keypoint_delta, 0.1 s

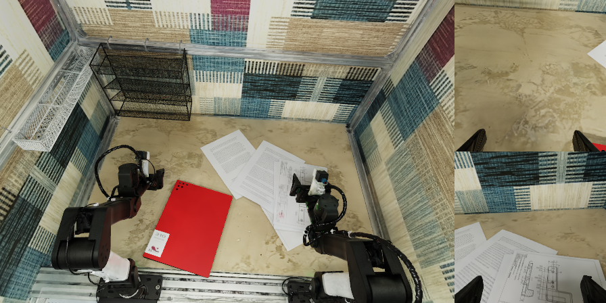R 309 825 459, -2 17 98, 100 8 0, 87. L -267 885 514, 16 53 83, 99 -10 -13, 77. Camera 967, 2 82 57, 100 -3 0

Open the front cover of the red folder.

R475494500494537485474562485 L500483507498535464538537470
